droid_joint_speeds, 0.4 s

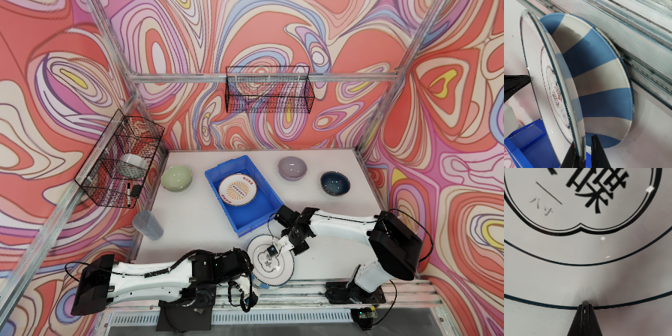R joints 51 92 51 -45 -6 -65, 158 -84 34, -4 12 -99, 90 43 2, 0. L joints -77 51 22 -25 -10 81, 78 76 71, 28 -53 -80, -34 73 -60, 10. Camera -128 66 890, 64 0 -77, -1 -100 -1

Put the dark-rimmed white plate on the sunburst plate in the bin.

[0.00, 0.00, 0.00, 0.00, 0.00, 0.00, 1.00, -0.01, 0.01, 0.01, 0.00, -0.01, 0.00, 0.97]
